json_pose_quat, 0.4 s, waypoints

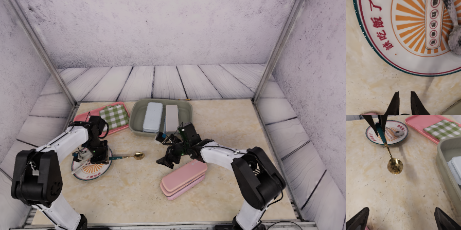R 313 0 119, 20 78 -60, 96 -26 -2, 89. L 298 259 80, -3 -10 -99, 99 15 -4, 14. Camera -120 -50 890, 65 0 -76, -2 -100 -1
{"right": {"position": [0.313, 0.000, 0.119], "rotation": [0.278, -0.712, -0.540, -0.352], "gripper": 0.089}, "left": {"position": [0.298, 0.259, 0.080], "rotation": [0.024, 0.650, 0.758, -0.048], "gripper": 0.014}}

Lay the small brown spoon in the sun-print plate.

{"right": {"position": [0.303, -0.073, 0.128], "rotation": [0.243, -0.751, -0.501, -0.356]}, "left": {"position": [0.283, 0.324, 0.083], "rotation": [0.069, 0.541, 0.837, -0.050], "gripper": 0.000}}
